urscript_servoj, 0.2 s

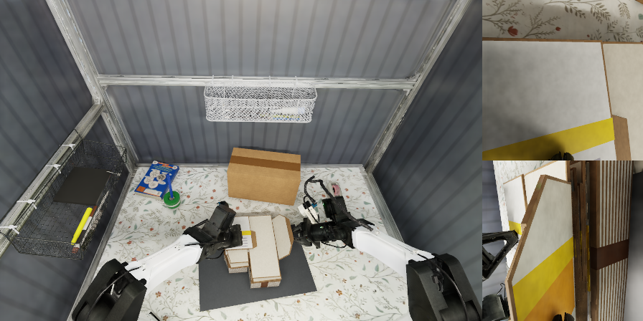R joints 15 93 53 -19 -47 34, 307 -84 125, 12 81 -57, -1 -57 -82, 0. L joints -32 84 48 -17 3 -40, 310 97 103, 47 -37 -80, 0 -91 42, 0. Camera -84 62 902, 69 3 -72, 4 -100 0
servoj([0.2697, 1.6165, 0.9225, -0.3247, -0.8271, 0.5992]) # right
rq_move(255) # right
servoj([-0.5653, 1.4741, 0.8442, -0.2920, 0.0585, -0.7054]) # left
rq_move(255) # left

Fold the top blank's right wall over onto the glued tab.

servoj([0.4369, 1.5915, 1.1020, -0.5283, -0.5461, 0.7744]) # right
servoj([-0.5597, 1.4811, 0.8391, -0.3300, 0.0655, -0.7035]) # left
